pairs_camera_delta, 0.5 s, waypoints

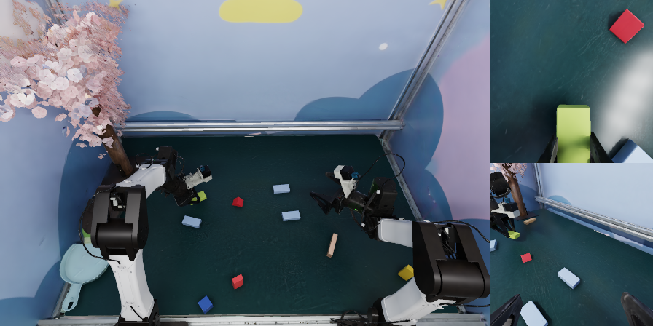R 246 71 883, -74 -38 55, 66 -57 49, 95. L -175 123 979, 42 42 81, 49 65 -59, 29. Camera 876, 0 -63 -77

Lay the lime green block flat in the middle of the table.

R: position x=+0 y=+0 z=+0 grip=+1 | L: position x=+189 y=+32 z=-48 rotation rx=+2.4 ry=+11.0 rz=+12.6 grip=-29
